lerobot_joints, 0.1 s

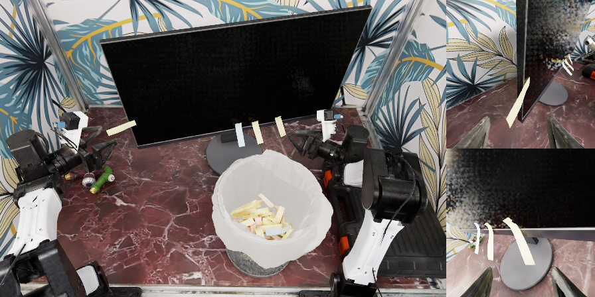R joints -9 106 47 51 -61 22, 444 -223 163, 60 79 -8, 67 -56 -50, 64. L joints 27 61 40 6 65 16, 325 297 279, 78 -62 -12, -63 -78 -4, 64. Camera -208 -12 867, 65 1 -76, 1 -100 0
{"right_j1.pos": -9.2, "right_j2.pos": 106.3, "right_j3.pos": 47.0, "right_j4.pos": 51.0, "right_j5.pos": -61.0, "right_j6.pos": 21.5, "right_grip.pos": 69, "left_j1.pos": 27.2, "left_j2.pos": 60.6, "left_j3.pos": 40.3, "left_j4.pos": 6.4, "left_j5.pos": 65.0, "left_j6.pos": 15.8, "left_grip.pos": 69}

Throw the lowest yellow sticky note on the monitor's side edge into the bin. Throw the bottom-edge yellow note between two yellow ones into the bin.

{"right_j1.pos": -6.0, "right_j2.pos": 108.7, "right_j3.pos": 49.9, "right_j4.pos": 51.1, "right_j5.pos": -57.7, "right_j6.pos": 22.2, "right_grip.pos": 70, "left_j1.pos": 22.0, "left_j2.pos": 63.9, "left_j3.pos": 40.8, "left_j4.pos": 11.1, "left_j5.pos": 59.8, "left_j6.pos": 13.4, "left_grip.pos": 70}
